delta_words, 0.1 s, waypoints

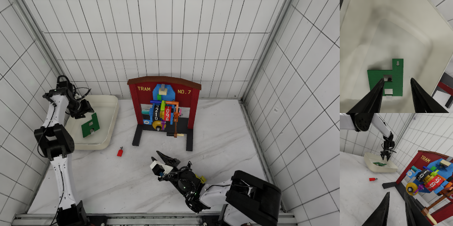R -56 697 346, -68 -6 73, 64 -53 56, 28. L -472 788 660, 18 92 34, 87 -31 39, 54. Camera 880, 0 76 64, 100 0 0

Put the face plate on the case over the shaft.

R right 0 tipaway 0 open 1 L left 1 down 9 away 11 tipaway 1 cw 1 open 1
